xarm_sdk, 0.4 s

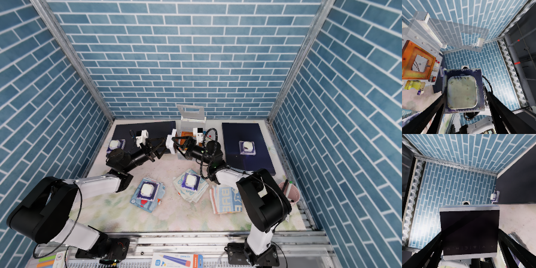R 378 29 241, 38 92 8, 23 -1 -97, 87. L 371 80 250, 56 -81 14, -24 0 97, 72. Camera -30 -91 800, 64 1 -77, 3 -100 1
right.set_servo_cartesian([378.0, 28.6, 241.1, -85.6, -12.4, -23.5])
right.set_gripper_position(789)
left.set_servo_cartesian([370.7, 79.9, 249.9, 81.5, -11.3, 36.5])
left.set_gripper_position(650)

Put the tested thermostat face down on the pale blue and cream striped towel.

right.set_servo_cartesian([375.2, 31.9, 239.1, -85.8, -12.0, -22.6])
right.set_gripper_position(422)
left.set_servo_cartesian([374.4, 71.6, 240.5, 83.0, -10.3, 36.0])
left.set_gripper_position(116)
